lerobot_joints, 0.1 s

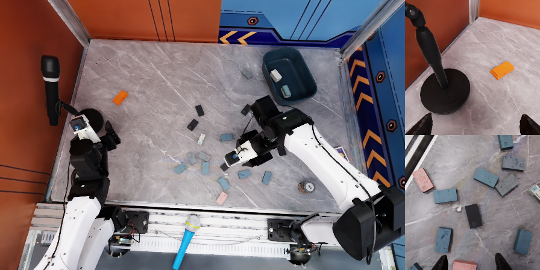R joints 28 95 71 -65 -27 -93, 225 -99 115, -20 41 -89, 87 50 4, 48. L joints 9 51 15 12 -15 -6, 294 389 132, 84 38 -39, 41 -91 0, 85. Camera 67 18 818, 31 2 -95, 5 -100 0
{"right_j1.pos": 27.9, "right_j2.pos": 95.5, "right_j3.pos": 71.4, "right_j4.pos": -65.5, "right_j5.pos": -27.3, "right_j6.pos": -92.7, "right_grip.pos": 51, "left_j1.pos": 8.5, "left_j2.pos": 50.8, "left_j3.pos": 14.8, "left_j4.pos": 12.1, "left_j5.pos": -14.6, "left_j6.pos": -6.3, "left_grip.pos": 90}

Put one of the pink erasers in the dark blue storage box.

{"right_j1.pos": 41.7, "right_j2.pos": 94.1, "right_j3.pos": 66.5, "right_j4.pos": -67.4, "right_j5.pos": -24.6, "right_j6.pos": -100.6, "right_grip.pos": 52, "left_j1.pos": 8.5, "left_j2.pos": 50.8, "left_j3.pos": 14.8, "left_j4.pos": 12.1, "left_j5.pos": -14.6, "left_j6.pos": -6.3, "left_grip.pos": 90}
